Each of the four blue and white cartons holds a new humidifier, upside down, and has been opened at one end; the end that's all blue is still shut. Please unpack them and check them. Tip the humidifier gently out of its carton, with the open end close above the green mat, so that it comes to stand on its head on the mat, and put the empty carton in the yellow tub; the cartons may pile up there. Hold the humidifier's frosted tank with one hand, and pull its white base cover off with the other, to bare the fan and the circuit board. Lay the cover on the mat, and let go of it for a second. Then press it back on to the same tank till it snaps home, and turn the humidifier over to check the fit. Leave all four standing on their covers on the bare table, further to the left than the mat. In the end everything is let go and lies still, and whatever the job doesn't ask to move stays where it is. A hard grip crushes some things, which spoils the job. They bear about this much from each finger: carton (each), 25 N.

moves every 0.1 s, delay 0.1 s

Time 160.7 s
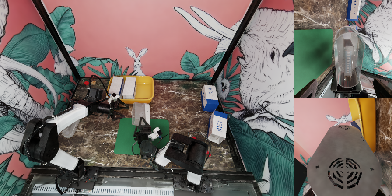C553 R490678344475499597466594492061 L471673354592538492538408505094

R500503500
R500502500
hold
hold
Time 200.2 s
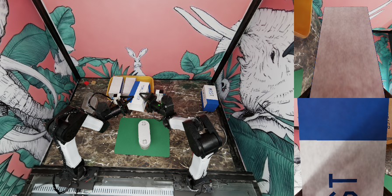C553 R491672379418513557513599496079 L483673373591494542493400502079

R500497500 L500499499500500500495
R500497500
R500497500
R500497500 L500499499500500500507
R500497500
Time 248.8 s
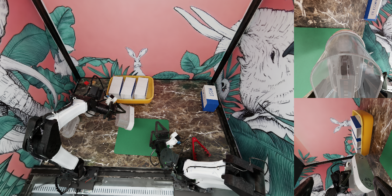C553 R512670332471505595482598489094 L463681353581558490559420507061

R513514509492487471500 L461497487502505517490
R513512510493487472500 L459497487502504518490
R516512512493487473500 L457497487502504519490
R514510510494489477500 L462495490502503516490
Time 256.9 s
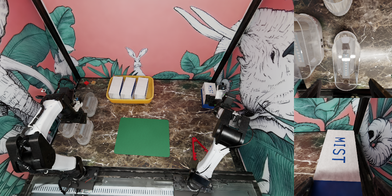C553 R616693400514549586599497485094 L400686343496600498600504495079

R493524492492500504500
R493524492492500504500
R494524492492500504500
R493522489492500504500
R492521487491500504500
R492513481491500504500
R491504476492500504500
R490495470492500504500
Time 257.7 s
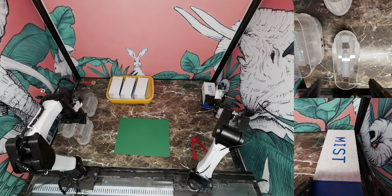C553 R615694400514550586599497486094 L400686343496600498600504495079

R492485467493500503500
R494475468496499502500
R497464471
R501461481503500499500
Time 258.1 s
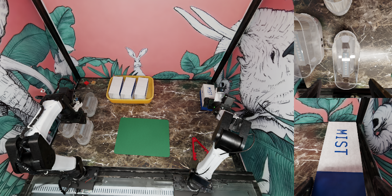C553 R612694392512559580599500485094 L400686343496600498600504495079

R501462491506499497500
R499471497506498497500
R500477498506498498500
R500476499506498498500
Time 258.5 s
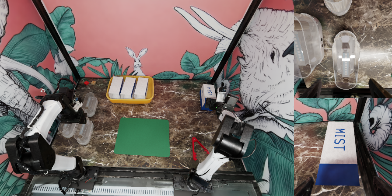C553 R612691388512560579599500484094 L400686343496600498600504495079

R501475499507498498500
R501476500507499497500
R501481501506499498500
R501488502504499498500
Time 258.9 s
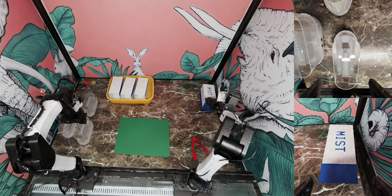C553 R612687388512558581599500485094 L400686343496600498600504495079

R501495502
R501499501
R501499501
hold
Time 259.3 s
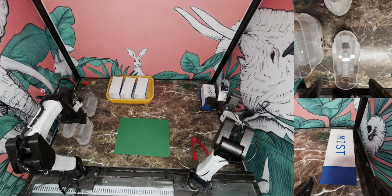C553 R612685388512555582599499486094 L400686343496600498600504495079

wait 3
R499503506500502500500
R497504512501503500500
R496510516501503500500
R495517520
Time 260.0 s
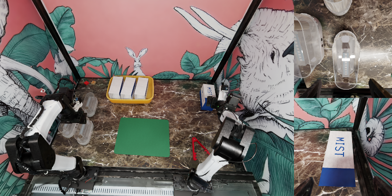C553 R612684389514554583599498485094 L400686343496600498600504495079

R497524519498502502500
R500525518498503502500
R503520518499503501500
R504516520
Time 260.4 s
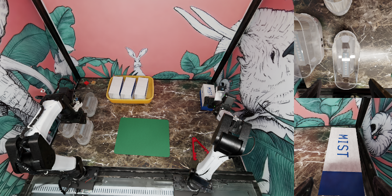C553 R611690393513556582599498485094 L400686343496600498600504495079

R503515520
R503514518
R502513516
R501508513
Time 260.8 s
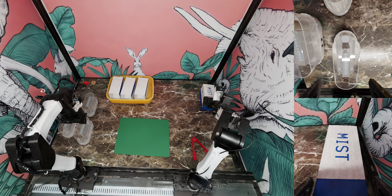C553 R612695396514556582599498485094 L400686343496600498600504495079

R501507513
R500508512
R500511513
R500514512
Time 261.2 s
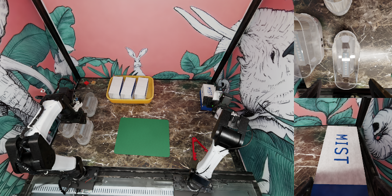C553 R612696398514555582599497484094 L400686343496600498600504495079

R500513512
R500509510
R499506509
R499504509
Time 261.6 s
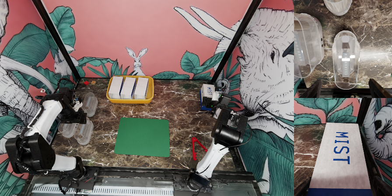C553 R612699399514555582599498484094 L400686343496600498600504495079

R499504508
R499505508
R499505508
R499505506
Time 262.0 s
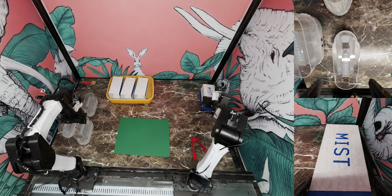C553 R612699400515555582599498484094 L400686343496600498600504495079

R500504503
R501502501
hold
hold
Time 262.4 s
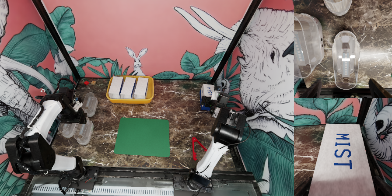C553 R612700401515555582599499483094 L400686343496600498600504495079

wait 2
R500500500500500500495
R500500500500500500495
R500500500500499500494
R500500500500500500494
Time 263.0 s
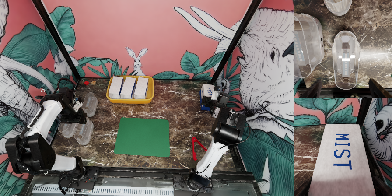C553 R612700401515555582599499483090 L400686343496600498600504495079

R500500500500500500494
R500500499500500500494
R500500499500500500494
R500500499500500500494
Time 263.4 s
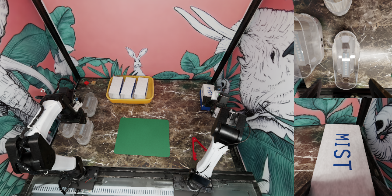C553 R612700401515555582599499483082 L400686343496600498600504495079

R500500499500500500494
hold
hold
hold
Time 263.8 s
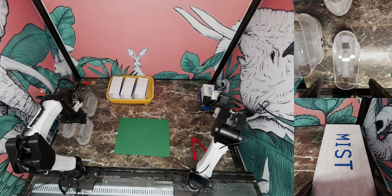C553 R612700401515555582599499483079 L400686343496600498600504495079

R500500499500500500507
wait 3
R501484500503500499500
R502467501506500497500
R494458493506500497500
R485450485507501497500
R475453478506501497500
R468463477505501498500
R463476477503500499500
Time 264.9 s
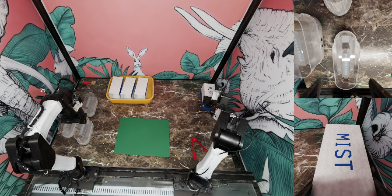C553 R608692395516553583598498482079 L400686343496600498600504495079

R474485484
R477485483
R476482482503502499500
R468481477503502499500
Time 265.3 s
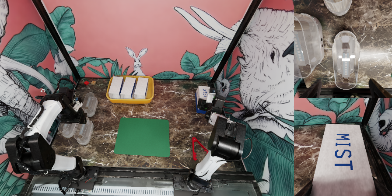C553 R598692388515556582599498483079 L400686343496600498600504495079

R475478485504501499500
R476480484504502499500
R476485480502503499500
R469488474501503500500
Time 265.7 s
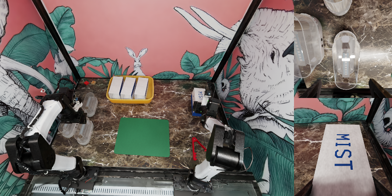C553 R588690382514556581599498484079 L400686343496600498600504495079

R476487481
R478486481502503500500
R478488479501504500500
R471491473500504500500
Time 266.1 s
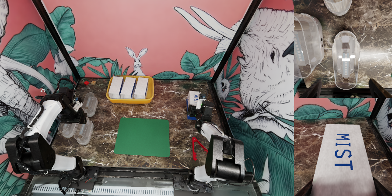C553 R579689375514558581599498484079 L400686343496600498600504495079

R477490480501503500500
R480491479501505500500
R480492477501506500500
R472493472500505500500
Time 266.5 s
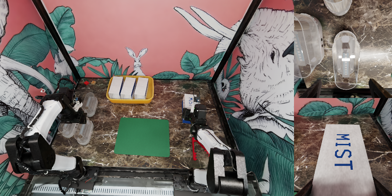C553 R569689368514559580599498484079 L400686343496600498600504495079

R481492479501504500500
R484493479501506500500
R482495476500507500500
R474495471500506501500
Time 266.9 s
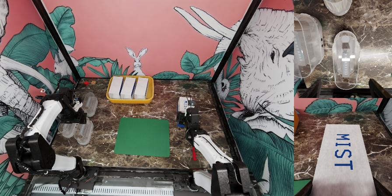C553 R559688361514560579599498484079 L400686343496600498600504495079

R483494479501506501500
R487494479501507501500
R485496477500508500500
R476495471500506500500
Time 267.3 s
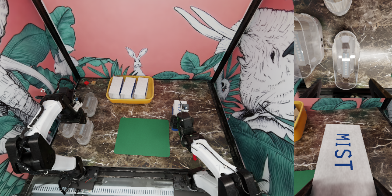C553 R550687355513561578599500484079 L400686343496600498600504495079

R484494478501506500500
R488494479501508500500
R487493479502508500500
R477490475502506500500
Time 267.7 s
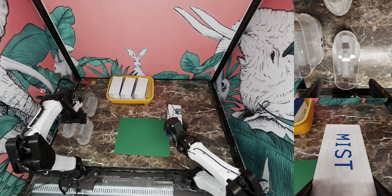C553 R540689347511563577599499486079 L400686343496600498600504495079

R484487483503506501500
R485484485504507501500
R484486484503507500500
R475487479503505499500
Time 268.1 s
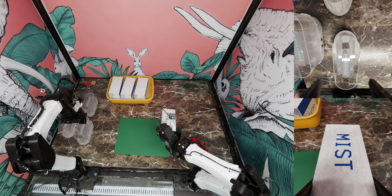C553 R530688339509564576599501488079 L400686343496600498600504495079

R483488485503505500500
R485488486503505499500
R484489485502503498500
R474488482501501497500
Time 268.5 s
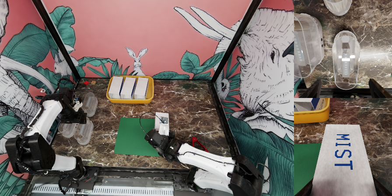C553 R519688332507566575600501491079 L400686343496600498600504495079

R482488487
R483490489498501497500
R481491490495498497500
R483492492496498496500
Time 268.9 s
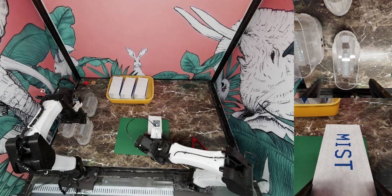C553 R510688328504569572600500494079 L400686343496600498600504495079

R487494499491497497500
R495497506485498496500
R501494515481499497500
R507492521478499496500
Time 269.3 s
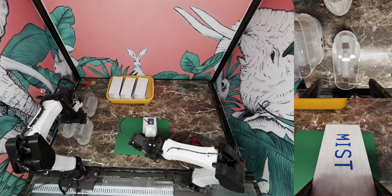C553 R504687328502577564600501497079 L400686343496600498600504495079

R509491520477498496500
R509491516476496496500
R508492513475495496500
R509492511475494496500
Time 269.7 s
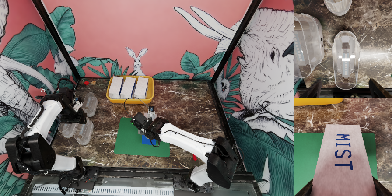C553 R505683338502588547600501493079 L400686343496600498600504495079

R511493511474495496500
R512494510473495496500
R513495509472495496500
R513495507471495496500
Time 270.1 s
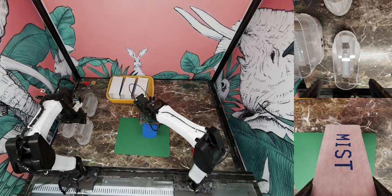C553 R505680347501596527600501493079 L400686343496600498600504495079

R513496507472496496500
R513496508472496496500
R511497511477497497500
R509498512481498498500
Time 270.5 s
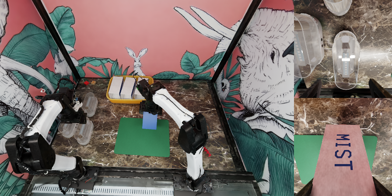C553 R505679359500600507600500493079 L400686343496600498600504495079

R509495498487499497500
R508492488492499497500
R508486478497499497500
R507480474500499497500
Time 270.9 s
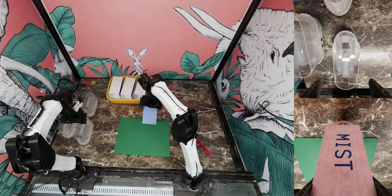C553 R505679363500600498600500492079 L400686343496600498600504495079

R506473468504500498500
R504467464508501498500
R504468460511502498500
R505471459513503498500
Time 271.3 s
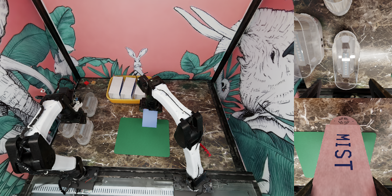C553 R505674356500600502600500493079 L400686343496600498600504495079

R506477459515504497500
R506481461517505497500
R506486461519506497500
R507489460521507498500
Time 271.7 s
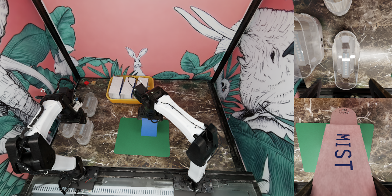C553 R504669341501599516600500493079 L400686343496600498600504495079

R508490475516507498500
R509493477517508498500
R508497476518508498500
R511501474516507497500
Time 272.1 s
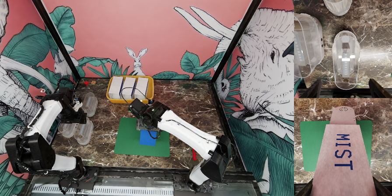C553 R503669329502595532600501491079 L400686343496600498600504495079

R509501471516505498500
R509502474518506499500
R511505475516505498500
R510508473515504498500
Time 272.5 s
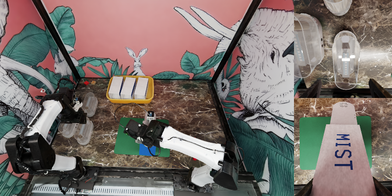C553 R502672318502591541600501491079 L400686343496600498600504495079

R511509475515504498500
R511507480513504498500
R512507481512503498500
R513507481511503497500
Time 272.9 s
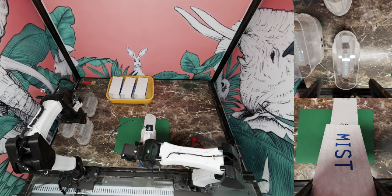C553 R502679306502587549600502492079 L400686343496600498600504495079

R513506477509502496500
R512504475507502496500
R514500477505503494500
R517499480503503492500
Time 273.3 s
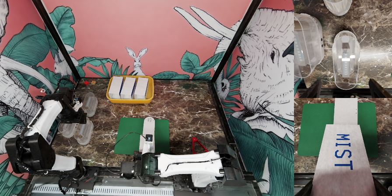C553 R500681297499585552600504494079 L400686343496600498600504495079

R518496485503503492500
R516492489503502493500
R514491490502501494500
R513492492502501493500
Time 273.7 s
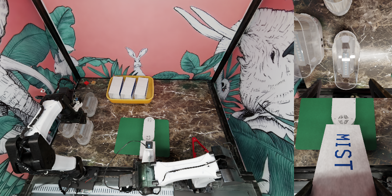C553 R501682291501585552600503493079 L400686343496600498600504495079

R514493493502501493500
R514493494502500493500
R514493494502500493500
R514492494502500493500
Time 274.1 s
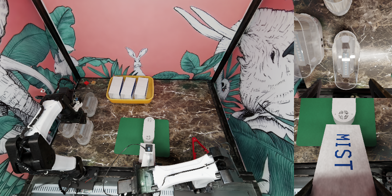C553 R500682287501586551600503493079 L400686343496600498600504495079

R513493496502500493500
R514493499502500492500
R515494502503500492500
R514493504503500492500
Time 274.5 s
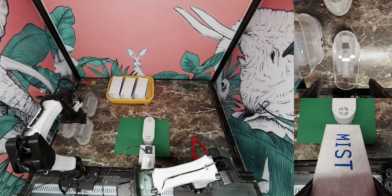C553 R500681285501586550600503493079 L400686343496600498600504495079

R514494504503500493500
R514494504503499493500
R513494504503499493500
R511495503503499494500
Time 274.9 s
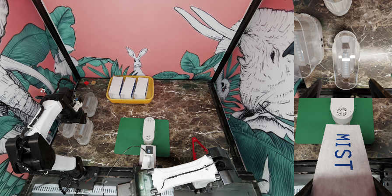C553 R501681285503586551600501493079 L400686343496600498600504495079

R508495503502499496500
R505497503502500497500
R503498503
R500499502
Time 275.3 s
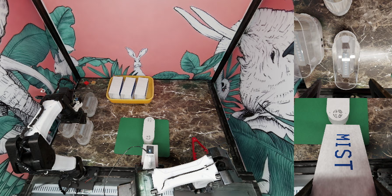C553 R504680286507585552600496493079 L400686343496600498600504495079

hold
hold
hold
hold
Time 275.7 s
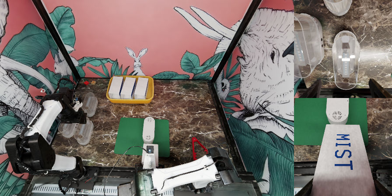C553 R504680286507585553600496493079 L400686343496600498600504495079

hold
R500495504505498501500
R501489507509496501500
R503481508514491501500
R505475507517488501500
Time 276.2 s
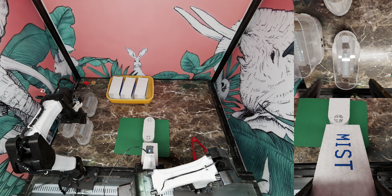C553 R503679287505582557600497495079 L400686343496600498600504495079

R505470506519485501500
R506469506520483501500
R502471509519481500500
R499473510519480498500
